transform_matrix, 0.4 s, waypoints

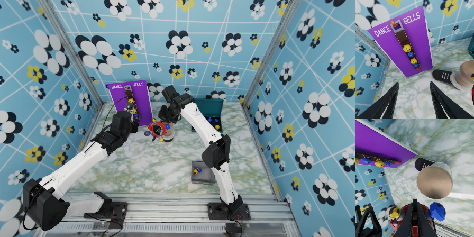R 404 35 228, 23 48 -85, -19 -83 -52, 8. L 382 201 270, 89 9 -45, -4 -96 -28, 62. Camera -110 -53 880, 63 1 -78, 1 -100 0
right matrix: 0.954 -0.188 0.232 0.404 -0.280 -0.833 0.478 0.035 0.103 -0.521 -0.847 0.228; gripper: 0.008
left matrix: 0.456 -0.037 0.889 0.382 -0.263 -0.960 0.095 0.201 0.850 -0.277 -0.448 0.270; gripper: 0.062

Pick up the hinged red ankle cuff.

right matrix: 0.932 -0.171 0.319 0.414 -0.326 -0.782 0.531 0.038 0.159 -0.599 -0.785 0.259; gripper: 0.000
left matrix: 0.341 -0.059 0.938 0.333 -0.384 -0.919 0.082 0.186 0.858 -0.389 -0.336 0.266; gripper: 0.059
